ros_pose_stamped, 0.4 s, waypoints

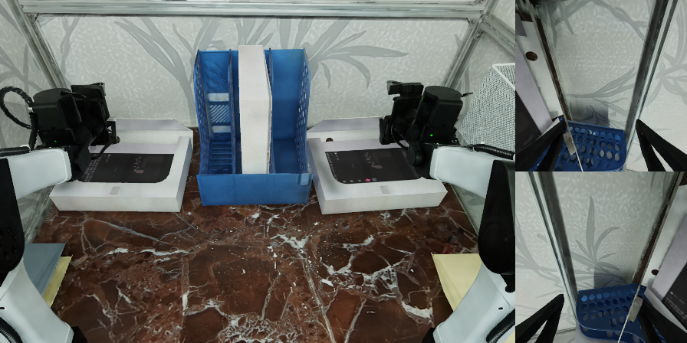R 537 -315 247, 97 12 -19, -19 -4 -98, 94. L 532 354 242, 98 -1 -19, 19 -1 98, 94. Camera -117 -1 707, 68 -1 -73, 0 -100 1
right_pose: {position: {x: 0.5374, y: -0.3147, z: 0.2474}, orientation: {x: -0.583, y: 0.506, z: -0.425, w: 0.473}}
right_gripper: {position: 0.0944}
left_pose: {position: {x: 0.5321, y: 0.3539, z: 0.2420}, orientation: {x: 0.553, y: 0.540, z: 0.449, w: 0.449}}
left_gripper: {position: 0.0938}

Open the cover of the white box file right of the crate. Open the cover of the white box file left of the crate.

right_pose: {position: {x: 0.6545, y: -0.3128, z: 0.2415}, orientation: {x: -0.542, y: 0.499, z: -0.458, w: 0.497}}
right_gripper: {position: 0.0940}
left_pose: {position: {x: 0.6489, y: 0.3522, z: 0.2435}, orientation: {x: 0.522, y: 0.516, z: 0.477, w: 0.483}}
left_gripper: {position: 0.0944}
